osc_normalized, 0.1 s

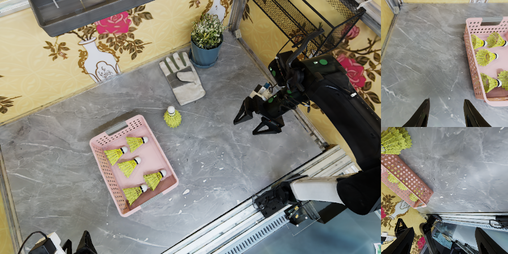R 250 -258 193, 4 58 -81, -62 -62 -48, 77. L 200 298 181, 77 -2 -64, -2 -100 1, 45. Camera 155 -3 754, 29 -17 -94, -48 -88 1

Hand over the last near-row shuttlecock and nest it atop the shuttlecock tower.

[0.000, 0.000, 0.000, 0.000, 0.000, 0.000, -0.68, 0.004, -0.004, -0.001, 0.002, 0.000, -0.003, 0.02]
